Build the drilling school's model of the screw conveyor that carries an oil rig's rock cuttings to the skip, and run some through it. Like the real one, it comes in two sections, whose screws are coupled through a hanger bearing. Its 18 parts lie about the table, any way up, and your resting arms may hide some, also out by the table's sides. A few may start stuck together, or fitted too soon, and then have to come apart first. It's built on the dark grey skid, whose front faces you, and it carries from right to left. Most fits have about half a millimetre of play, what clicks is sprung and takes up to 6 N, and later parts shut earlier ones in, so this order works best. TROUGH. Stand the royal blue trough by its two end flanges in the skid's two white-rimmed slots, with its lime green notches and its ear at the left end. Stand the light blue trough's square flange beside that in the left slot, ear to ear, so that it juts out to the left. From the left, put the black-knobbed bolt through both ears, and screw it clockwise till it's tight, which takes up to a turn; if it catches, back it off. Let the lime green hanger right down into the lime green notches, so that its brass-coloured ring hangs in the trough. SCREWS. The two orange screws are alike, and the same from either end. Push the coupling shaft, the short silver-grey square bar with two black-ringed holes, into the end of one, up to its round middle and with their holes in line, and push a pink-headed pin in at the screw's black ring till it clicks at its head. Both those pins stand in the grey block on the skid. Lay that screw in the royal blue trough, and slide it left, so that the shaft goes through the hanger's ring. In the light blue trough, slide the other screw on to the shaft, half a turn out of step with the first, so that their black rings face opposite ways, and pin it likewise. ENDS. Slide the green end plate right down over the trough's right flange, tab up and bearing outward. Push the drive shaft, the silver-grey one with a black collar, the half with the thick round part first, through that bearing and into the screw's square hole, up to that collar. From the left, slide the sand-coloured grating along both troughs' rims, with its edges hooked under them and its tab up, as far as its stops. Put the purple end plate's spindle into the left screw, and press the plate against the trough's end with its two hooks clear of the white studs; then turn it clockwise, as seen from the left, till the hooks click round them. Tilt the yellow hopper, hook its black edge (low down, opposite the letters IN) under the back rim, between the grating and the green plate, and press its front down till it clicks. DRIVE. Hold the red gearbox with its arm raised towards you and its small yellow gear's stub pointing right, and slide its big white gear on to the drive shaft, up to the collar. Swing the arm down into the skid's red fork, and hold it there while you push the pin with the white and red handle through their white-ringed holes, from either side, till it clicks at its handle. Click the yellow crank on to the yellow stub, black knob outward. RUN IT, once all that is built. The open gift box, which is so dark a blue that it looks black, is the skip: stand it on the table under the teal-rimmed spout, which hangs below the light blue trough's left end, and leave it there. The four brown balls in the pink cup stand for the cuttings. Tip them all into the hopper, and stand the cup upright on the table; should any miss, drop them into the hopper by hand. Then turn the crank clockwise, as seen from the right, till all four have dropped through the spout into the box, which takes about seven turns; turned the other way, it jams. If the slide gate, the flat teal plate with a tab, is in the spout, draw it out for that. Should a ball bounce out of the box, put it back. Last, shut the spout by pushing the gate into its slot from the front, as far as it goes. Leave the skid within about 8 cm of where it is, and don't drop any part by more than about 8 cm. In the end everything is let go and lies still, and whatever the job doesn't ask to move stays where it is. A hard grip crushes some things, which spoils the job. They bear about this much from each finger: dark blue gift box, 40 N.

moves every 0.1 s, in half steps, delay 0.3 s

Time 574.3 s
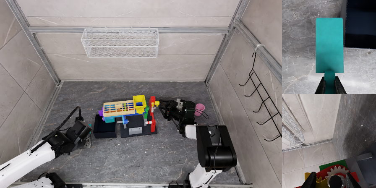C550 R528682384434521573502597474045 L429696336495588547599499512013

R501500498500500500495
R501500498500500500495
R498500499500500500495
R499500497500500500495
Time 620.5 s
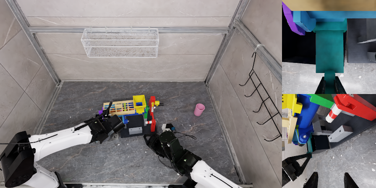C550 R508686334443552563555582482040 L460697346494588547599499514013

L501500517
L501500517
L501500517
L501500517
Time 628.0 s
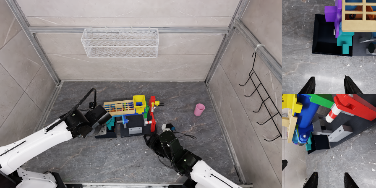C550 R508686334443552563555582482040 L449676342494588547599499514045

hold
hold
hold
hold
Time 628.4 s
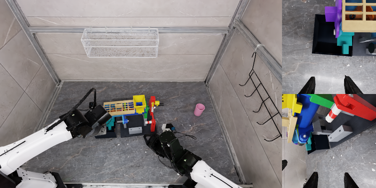C550 R508686334443552563555582482040 L449676342494588547599499514045

done
